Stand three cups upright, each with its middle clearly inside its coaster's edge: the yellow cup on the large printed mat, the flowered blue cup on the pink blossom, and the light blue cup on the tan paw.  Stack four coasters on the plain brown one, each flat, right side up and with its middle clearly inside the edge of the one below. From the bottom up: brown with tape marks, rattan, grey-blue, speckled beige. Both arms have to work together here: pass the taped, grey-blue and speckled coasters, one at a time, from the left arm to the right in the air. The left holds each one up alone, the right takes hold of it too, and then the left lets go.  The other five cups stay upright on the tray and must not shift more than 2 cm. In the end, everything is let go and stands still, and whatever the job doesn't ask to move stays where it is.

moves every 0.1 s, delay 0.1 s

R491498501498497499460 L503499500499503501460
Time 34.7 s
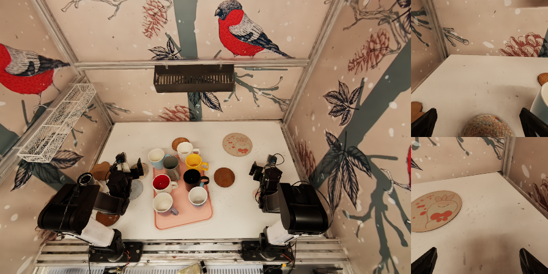C550 R574704371522533592597506475094 L405695373483520596598507516093

R483496503496495498460 L505499500497506502460
R470491506493491497460 L509496501495511504460
R462484510492489495477 L512492502495515505478
R467483510492491495486 L510492503495514505487
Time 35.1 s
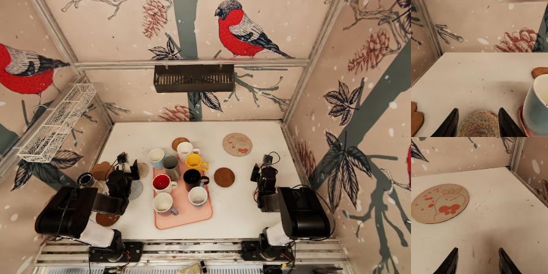C550 R567704371515538591598504482040 L408696372489524596599508509039

R468489507490491494500 L512493504494516506500
R467495504487491493500 L514494505493517507500
R466494504487490493500 L513493504493517507500
R464489505488490493500 L514492504493518506500
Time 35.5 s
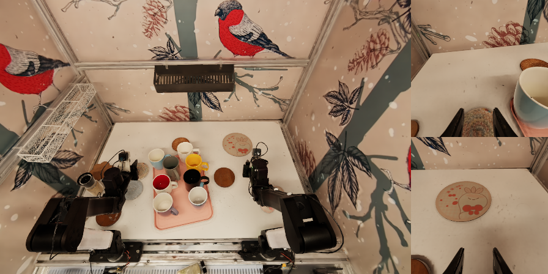C550 R554701374505546589600499495032 L410695373502530595599513494032

R464487505488490493500 L514493503493518506500
R466488504489490494500 L514493502493517506500
R465489504488490494500 L514493502494518507500
R465492504487489493500 L514492501494519507500
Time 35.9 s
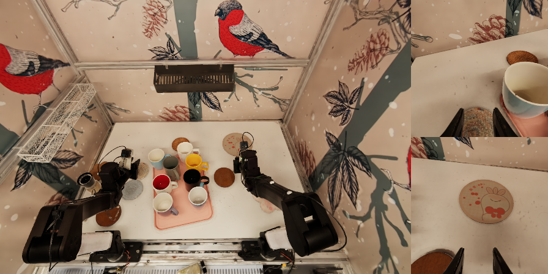C550 R542696376496554584600495508032 L414694373516538591596516477032

R465496503487489493500 L513491501494518506500
R463495503487488493500 L514490501494518506500
R462496502486488493500 L514489500494519506500
R462495502487488493500 L513490500495518506500
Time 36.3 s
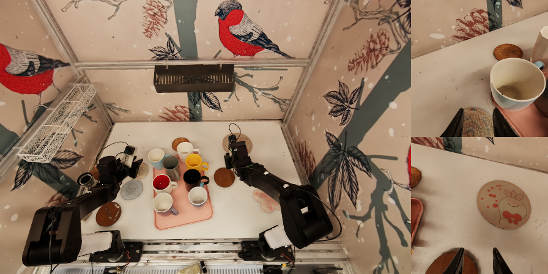C550 R530693379490564576597491521032 L418693374528545585590518460032

R461495502487487493500 L513492499494518506500
R460496500486487493500 L514495498493519506500
R462497500486487494500 L513497498493518506500
R461498499486487494500 L512498497492518505500
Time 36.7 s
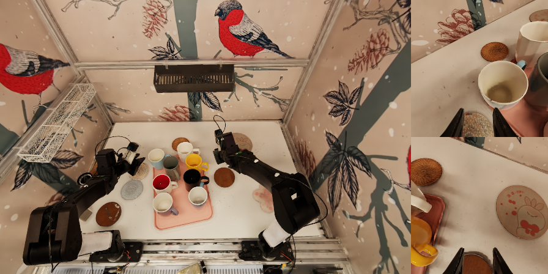C550 R516691382484572567593489534032 L422690374539551576581520445032

R461499498486486493500 L513499496491518505500
R463500498486487493500 L512499497492518505500
R461501497486486493500 L513499496492519505500
R462501496485486493500 L515500494491520505500
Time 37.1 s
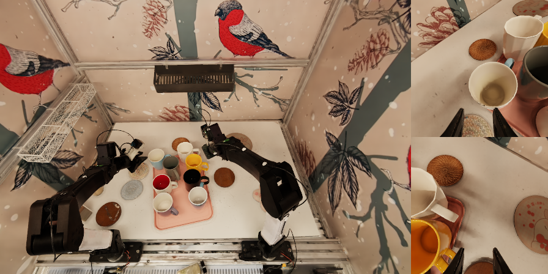C550 R503689385480580557588489547032 L425689375548559566570520431032

R468502495487488494500 L514500494492518504500
R475503493488489495500 L517499493491520505500
R481504490489491495500 L520500491489523505500
R489504491492493496500 L523499492488526506500
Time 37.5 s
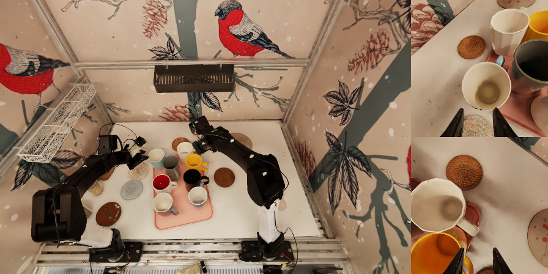C550 R492688387477586546582491557032 L427689376553566553557518420032

R494503492494495497500 L523500489487527506500
R499503491495497497500 L522501486486527506500
R499501494497498498500 L520502483486525505500
R498500496 L517502482488520503500
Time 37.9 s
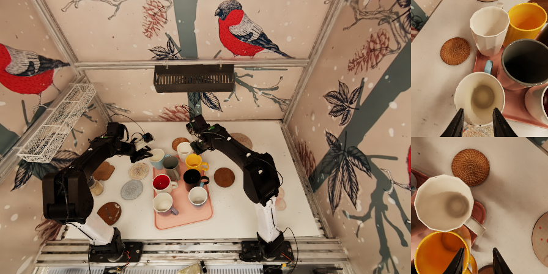C550 R491689386478588542579492560032 L433688378558574534535515408032

R498500497 L514502481488517502500
R498499497 L513501482489516502500
R498499498 L513499486489516502500
L510500486491513502500
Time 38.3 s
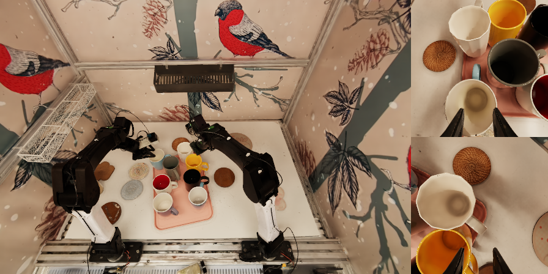C550 R490689385478589540579492561032 L437688377559579519519509402032

L508500485491511502500
L507500485491510502500
L505500488492507502500
L503501489493505501500
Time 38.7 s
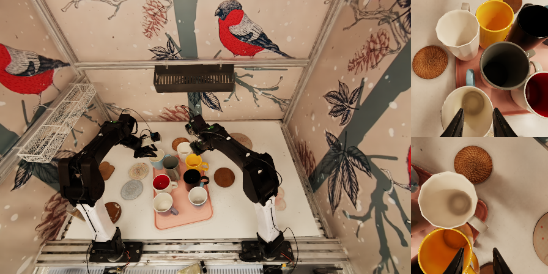C550 R490689384478589540578492562032 L439687377559580510509505401032

L501502487494503501500
L500501490495502501500
L500501492496502501500
L501500492496502500500
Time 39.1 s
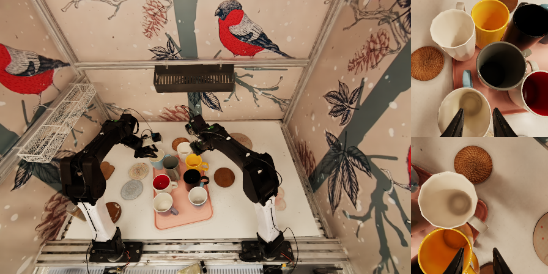C550 R490689384478589540578492562032 L439687376558581507507504400032

L501500493496501500500
L501501495497501500500
L501501497
hold
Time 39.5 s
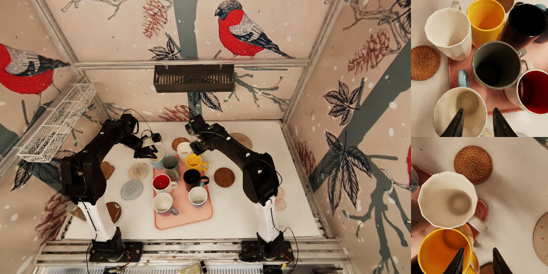C550 R490689384478589540578492562032 L439687374558581504506501400032

hold
hold
hold
R496505501502499502500 L501506502503500500500
R491510501504499503500 L502514502505501499500
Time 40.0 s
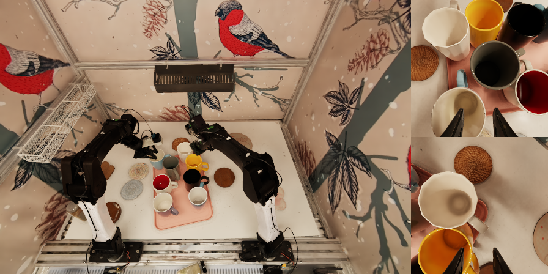C550 R490689384478589540578492562032 L439688374558582503505500400032

R491518499503498503500 L502522500504501500500
R493524496502498502500 L502524498504501500500
R496521497 L502520501505500499500
R498518500502500502500 L501517502504500499500
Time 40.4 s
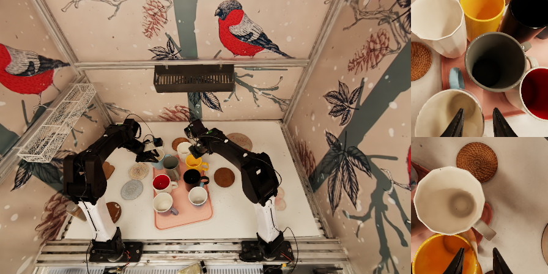C550 R488696384477589540577492563032 L440695373558582502504500400032

R498513501502500502500 L500512503504500500500
R499510500 L500508502503500500500
R501511498501500500500 L500509498
R502512496 L500510495500500500500
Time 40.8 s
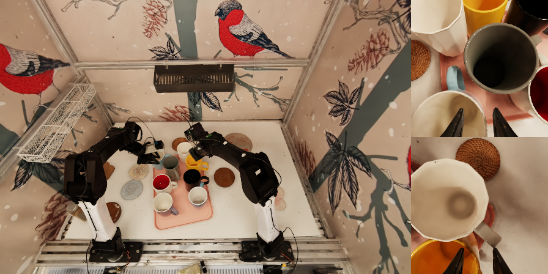C550 R488699384476588541577492563032 L440699373558581504504502400032

R503512495499500499500 L500510494
R504513495 L500508495499500500500
R504512495499500499500 L500509495
R504511496 L500507496
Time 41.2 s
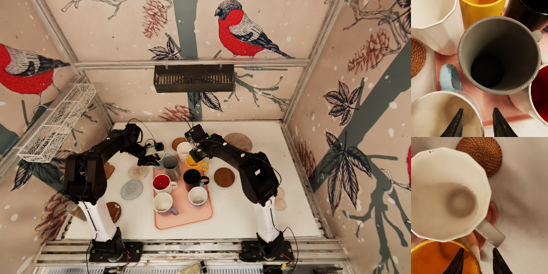C550 R488702383476588540577492563032 L440701372558581503504501400032

R503509496 L500506496
R502507497 L499505496
R503506497 L500504497
R503507497 L500505497
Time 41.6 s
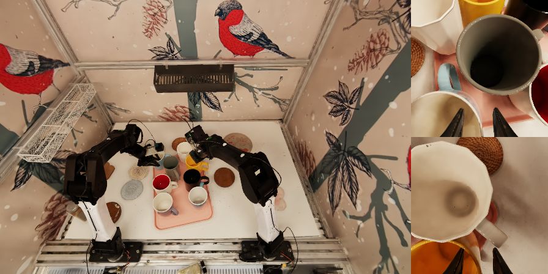C550 R489702383476588540577492563032 L440701372558581503504501400032

R503507497 L500504497
R502505497 L500503497
hold
hold
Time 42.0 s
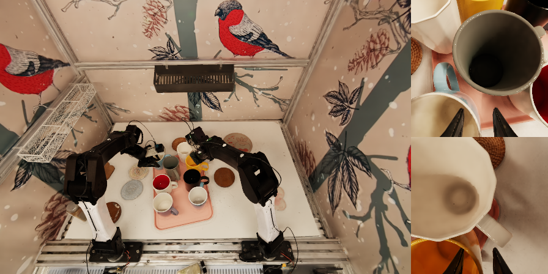C550 R489705382477589539577492563032 L440703372558581503504501400032

R500498500 L499498498
R500498500 L499498498
R501498500 L499498498
R501497500 L499498499
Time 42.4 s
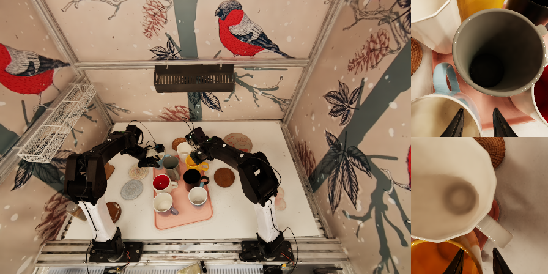C550 R489705382477589539577492563032 L440703372558581503504501400032

R501498500 L499498499
R501498500 L499497499
R501498500 L500498499
R500497500 L500498500
R500497500
R500498500
R500498500
R500498500
R500498500
R500498500
R500498500
R500498500
R500498500
R500498500500500500468 L500499501499500500468
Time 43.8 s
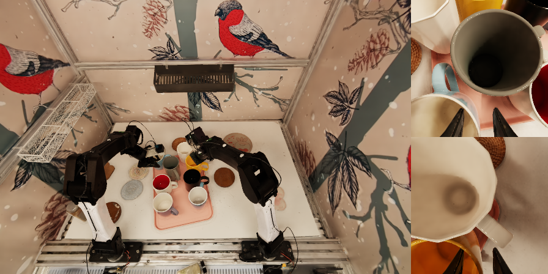C550 R489705382477589539577492563032 L440703371558581503504501400032

R500498500500500500468 L500499501499500500468
R500498500500500500487 L500499501500500500487
R500498501500500500490 L501501501500500499489
R500498501500500500490 L501501502500499499489
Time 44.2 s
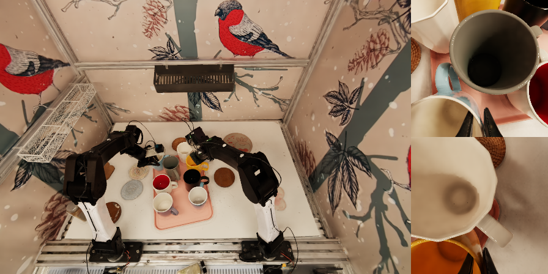C550 R489705382477589539577492563011 L440702371557582502504500400012

R500498501500500500490 L501501502500500499489
L501501502
L501501502
L501501502
L501501502
R503494497498500499490 L501495498498500499490
R505490494497500498490 L500488493496500499490
R505483495 L499481493496500499490
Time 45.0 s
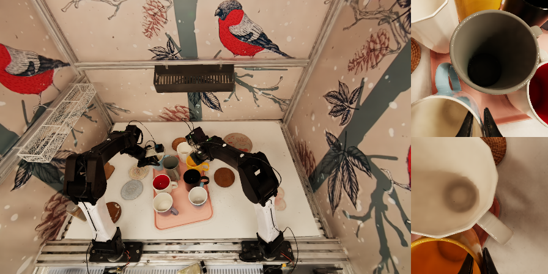C550 R490705381478590537577492563011 L440702371557582502504499400011

R503475498 L499474495
R500468501 L498470496499500499490
R498463502502499503490 L498467496500500499490
R505462504503499504490 L489467499502500499490
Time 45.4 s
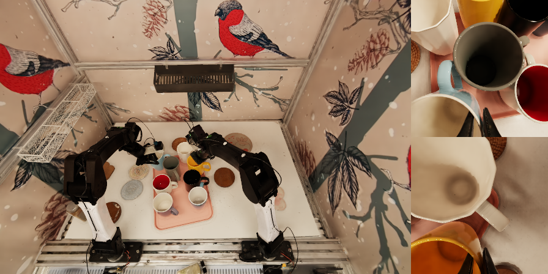C550 R491701379481592534577492564011 L440697370557582498504495400010

R513463505504499505490 L480466502504500499490
R524467507504500505490 L471470507506495499490
R532471510505501505490 L468476509508492499490
R536479514504503504490 L472485505506486499490
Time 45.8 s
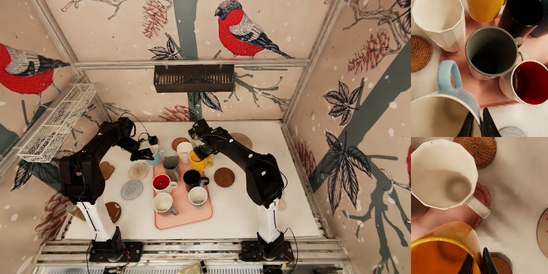C550 R496692381479591536577492564011 L434690372557582501508496400010

R537489515503504502490 L476486502505482499490
R525496511502503502490 L484486500504485499490
R523502514501505502490 L485486504505485500490
R524503519501507503490 L484488507506484500490
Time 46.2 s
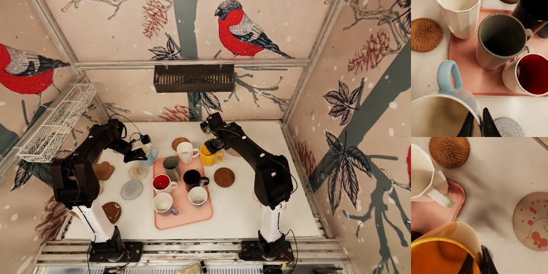C550 R509689385482590539581491558011 L427690371556582509523495403010

R528502526502509503490 L482491506506482501490
R520501522502507503490 L485489506506486501490
R520503526502508503490 L484488508507486502490
R520505530502508503490 L482488510507484502490
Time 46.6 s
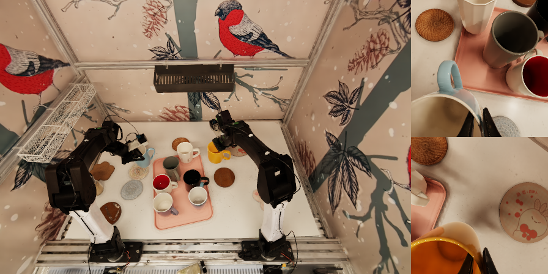C550 R519689389485590540586491551011 L423690372555582516536494407010

R525507536502510502490 L478490508506482502490
R519509529502508502490 L481489508506486502490
R522510529501509502490 L481489509507485503491
R523509530501510502490 L481490510508484503490
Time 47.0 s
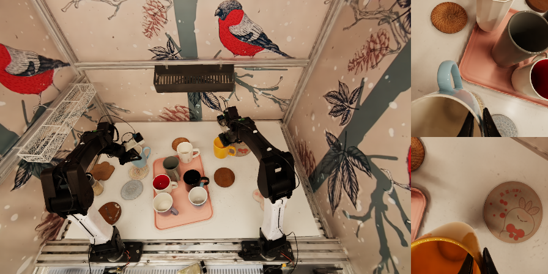C550 R527689396488590542590491544011 L419690372552582523549493413010

R527509536502512502490 L478490509507482503490
R521509529502510502490 L480488510508486504490
R525510528501511502490 L479487512508485504490
R526510530501511501490 L479488511508484504490
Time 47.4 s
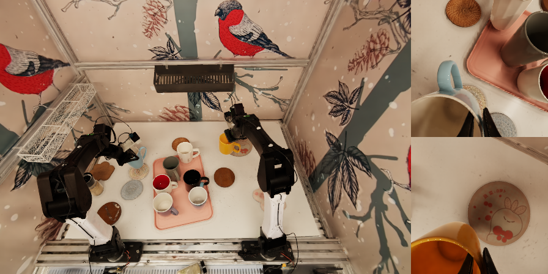C550 R535691403492590543593491535011 L415691373548583529560492421010

R530510536502513502490 L476489510508481504490
R523509528502510501490 L479488510508485504490
R526511527501511501490 L477487512509484505490
R527511528501511501490 L475487514509482505490
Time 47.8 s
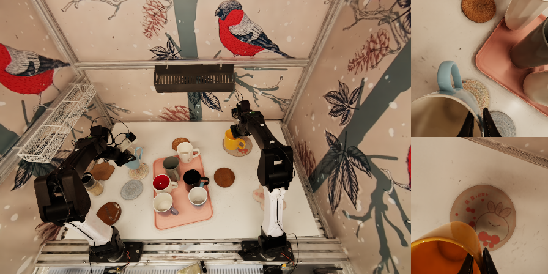C550 R544692410496590544596491526011 L412692373543584534571492430010

R528511531501512501490 L474487513509481505491
R526511528501511501490 L469487513509477505490
R525512524501511501490 L466486515509474506491
R516510516500508501490 L462486516509471506491
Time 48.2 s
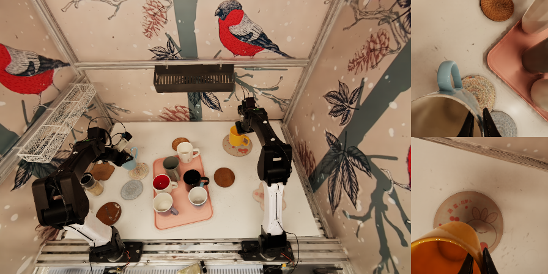C550 R552693418500589545598491517011 L407693373536584540582492443010

R507509511501505501490 L460485517509469506491
R502508508501503501490 L459485517510469507491
R500508508 L458485517510468507491
R500508508 L457483517510468507490
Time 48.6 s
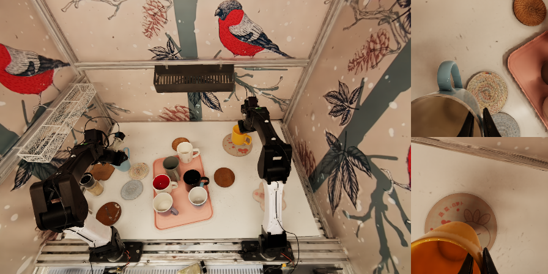C550 R555694419502590544599491513011 L400695375523586545594493466010

R500507508 L456482518510467508491
R500507507 L455481517511467508491
R500505507 L454482516510467508491
R500501507 L454483515510467508491
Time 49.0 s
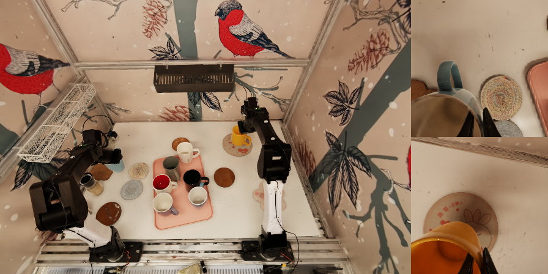C550 R555696419502590543599492512011 L392696377508587548600495493010

R500498506 L453483515509466509491
R500498504 L452484516509466509491
R500499502 L451485517509466509491
L451484518509467509491
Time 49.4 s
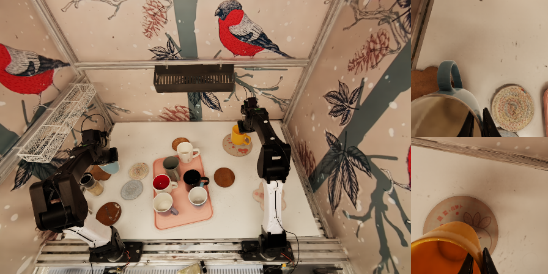C550 R555696421502589545599492511011 L384697377493588547598497520010

L452480519510468510491
L457476519511473510491
L460476517511476510491
L463477515510479510491
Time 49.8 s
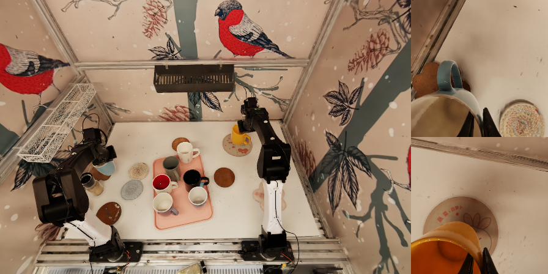C550 R555696421502589546599492511011 L377698379481589542590499543010

L465478514509481510491
L466478513508482510491
L469478512508485510491
L469479510507485510491
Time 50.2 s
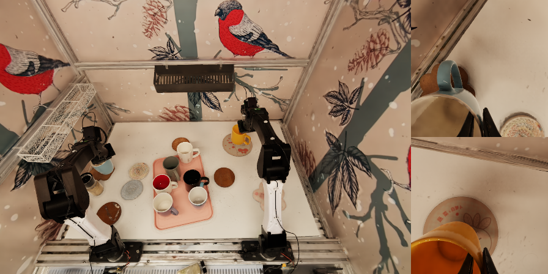C550 R555696421502589546599492511011 L374698381475588541584499554010

L469481508507485510491
L471482507506487510491
L474481506506489510491
L477480506506491510491
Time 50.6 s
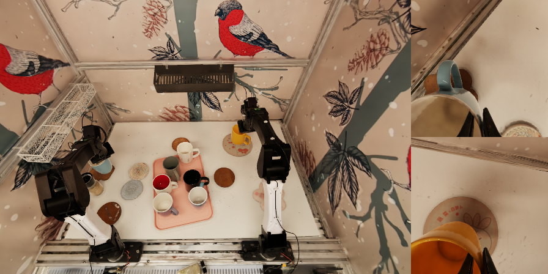C550 R555696421502589546599492511011 L371698381472588539580499560010

L478479507506492510491
L479480507506493510491
L479480507506494510491
L481482506505495509491
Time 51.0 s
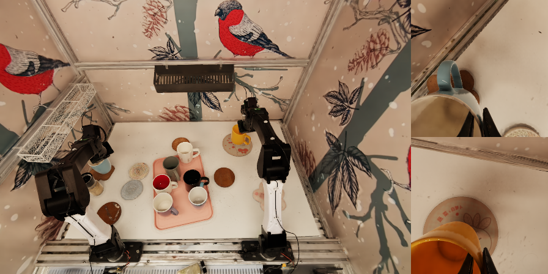C550 R555696421502589546599492511011 L370697382469587539578500562010

L484485505505496507491
L489488504504497506491
L494492503503498504491
L498495501
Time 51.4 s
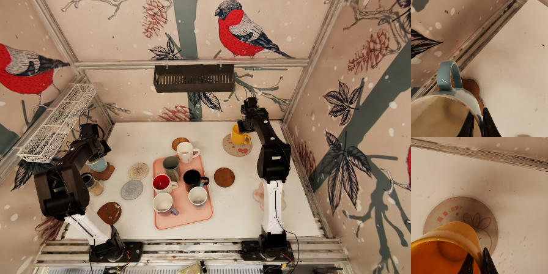C550 R555696421502589546599492511011 L366694383463584540576503565010

L500497501
L502498500
L503498500
L503499499
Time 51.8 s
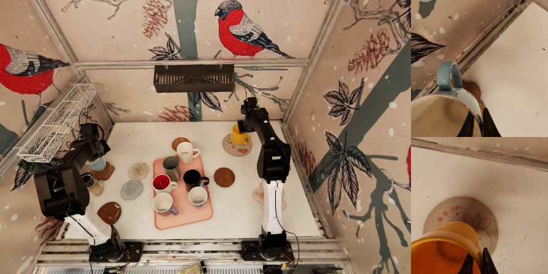C550 R555696421502589546599492511011 L365694383461583541575503566010

L502499499
L502499499
L502499499
L502499499
L502499499
hold
L501501499
L501502499
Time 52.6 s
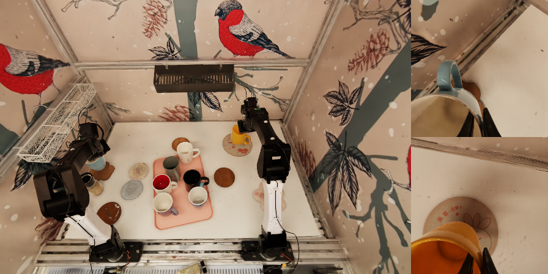C550 R555696421502589546599492511011 L365693383461582541575503566010

L501503499
L501503499
L501503499
R502505505501500501490 L500508502501500500491
R503510511503500501490 L499513506503501500491
R504515512503500501490 L499517505
R505517511503500501490 L499518505
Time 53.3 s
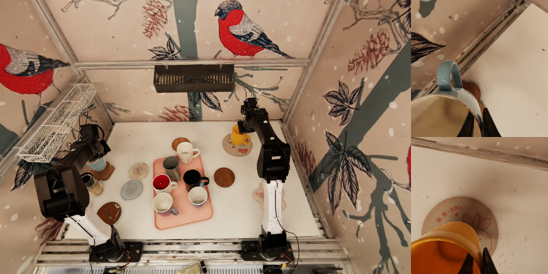C550 R555697422502589546599492511011 L365695383460582542575502566010

R503519504501500500490 L501519503500501499491
R502522497498499500490 L502522500498501499491
R500517497 L502518501
R500510499 L501517501
